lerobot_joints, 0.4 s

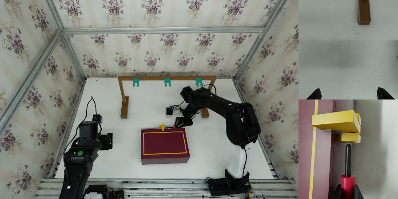R joints 19 115 85 -64 -33 -65, 308 -99 85, -22 51 -83, 96 -4 -28, 15. L joints -5 49 46 -49 0 0, 238 281 180, 63 -6 -78, -9 -100 0, 70. Camera -109 95 891, 61 -6 -79, -10 -99 0
{"right_j1.pos": 19.5, "right_j2.pos": 114.7, "right_j3.pos": 85.0, "right_j4.pos": -64.2, "right_j5.pos": -33.5, "right_j6.pos": -64.6, "right_grip.pos": 16, "left_j1.pos": -5.1, "left_j2.pos": 48.6, "left_j3.pos": 45.9, "left_j4.pos": -49.3, "left_j5.pos": 0.0, "left_j6.pos": -0.2, "left_grip.pos": 72}

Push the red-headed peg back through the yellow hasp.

{"right_j1.pos": 19.4, "right_j2.pos": 114.3, "right_j3.pos": 84.8, "right_j4.pos": -63.4, "right_j5.pos": -32.9, "right_j6.pos": -63.9, "right_grip.pos": 0, "left_j1.pos": -5.1, "left_j2.pos": 48.6, "left_j3.pos": 45.9, "left_j4.pos": -49.3, "left_j5.pos": 0.0, "left_j6.pos": -0.2, "left_grip.pos": 72}
